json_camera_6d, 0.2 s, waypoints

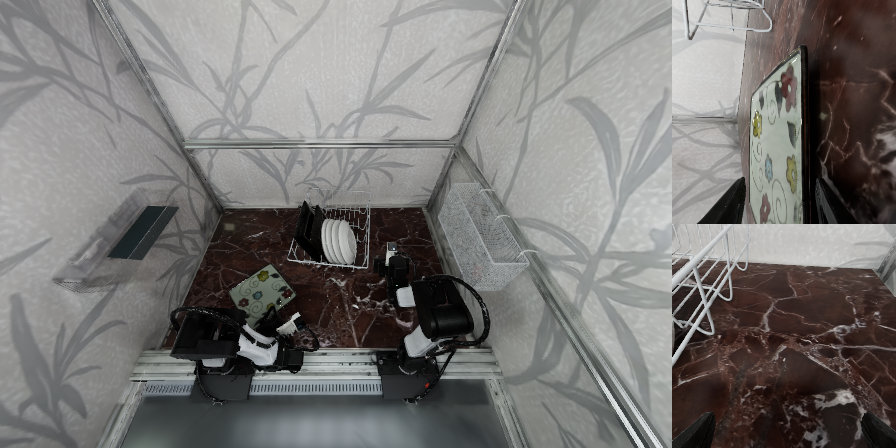R 225 145 957, 7 -41 91, 100 -3 -9, 94. L -230 338 846, -14 -49 86, 27 82 51, 46. Camera 905, -1 -64 -77
{"right": {"position": [0.225, 0.145, 0.957], "rotation": [-0.063, -0.913, -0.402, 0.995, -0.029, -0.091], "gripper": 0.094}, "left": {"position": [-0.230, 0.338, 0.846], "rotation": [0.953, -0.304, -0.021, 0.271, 0.816, 0.511], "gripper": 0.046}}

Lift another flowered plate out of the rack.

{"right": {"position": [0.225, 0.145, 0.957], "rotation": [-0.063, -0.913, -0.402, 0.995, -0.029, -0.091], "gripper": 0.094}, "left": {"position": [-0.237, 0.350, 0.832], "rotation": [0.944, -0.330, 0.006, 0.286, 0.826, 0.486], "gripper": 0.046}}
